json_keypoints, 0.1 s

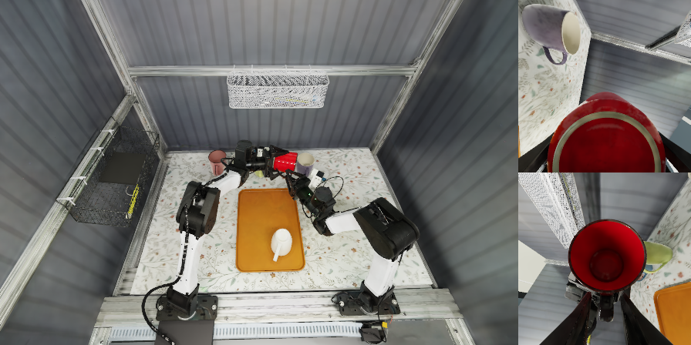R 424 -63 204, 85 52 7, 10 -3 -99, 37. L 489 -52 210, 18 -98 -13, 26 -8 96, 86. Camera -124 61 901, 63 -1 -78, -2 -100 -1
{"right": {"points": [321.9, -125.3, 194.8, 421.2, -62.1, 231.7, 426.9, -63.6, 175.3]}, "left": {"points": [467.4, 65.2, 224.8, 502.9, -55.9, 260.7, 475.4, -47.7, 158.5]}}

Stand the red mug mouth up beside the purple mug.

{"right": {"points": [322.0, -125.3, 194.3, 423.1, -62.5, 213.0, 425.1, -63.0, 193.1]}, "left": {"points": [467.2, 65.1, 223.2, 497.8, -54.4, 239.0, 480.7, -49.1, 176.0]}}
